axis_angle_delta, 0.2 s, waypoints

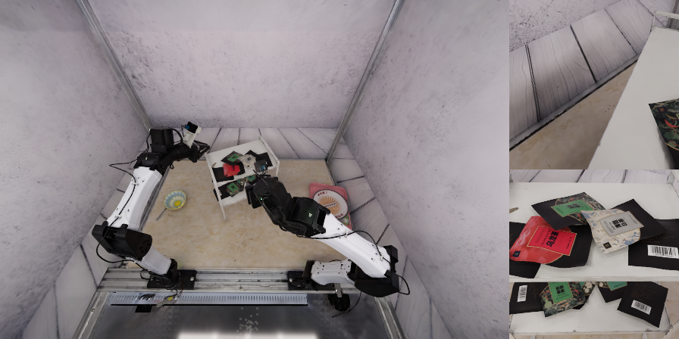R 237 -66 407, 86 34 -39, 37 -93 2, 61. L 439 159 399, 69 -63 -36, -67 -74 1, 13. Camera -129 -63 893, 66 1 -75, 1 -100 0

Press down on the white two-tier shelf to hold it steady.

right position: 0.0 0.0 -0.1; rotation: 0.25 0.46 0.85 0.6; gripper: 6.0
left position: 0.3 -0.8 0.7; rotation: -0.49 -0.83 0.25 0.8; gripper: 1.2
